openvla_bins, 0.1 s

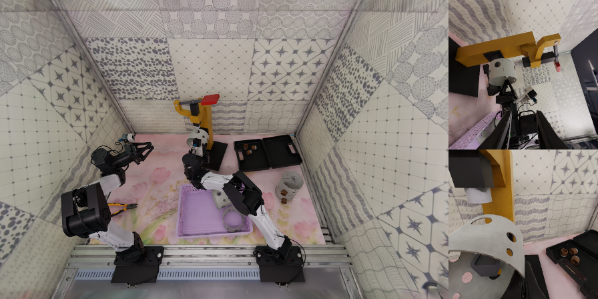R -102 -23 909, 30 -74 61, 95 23 -20, 3. L -349 -14 802, 82 -48 30, 6 -47 -88, 32. Camera 895, 1 -63 -78

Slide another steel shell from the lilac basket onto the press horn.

129 127 129 130 126 130 0 128 128 128 128 128 128 88
